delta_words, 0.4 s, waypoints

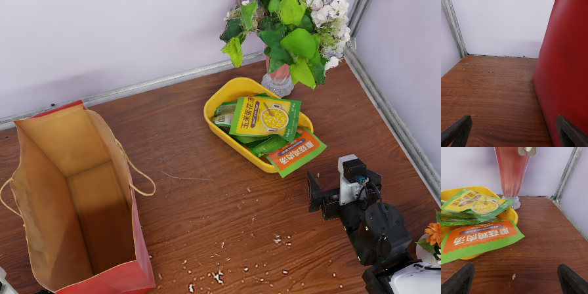R 226 676 292, -19 25 95, 97 -8 22, 93. L -357 661 105, -33 20 92, 94 -4 34, 93. Camera 774, -1 89 46, 100 1 0

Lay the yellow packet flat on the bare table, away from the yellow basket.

R left 2 up 3 away 9 tipnear 6 cw 1 tipleft 6 close 49
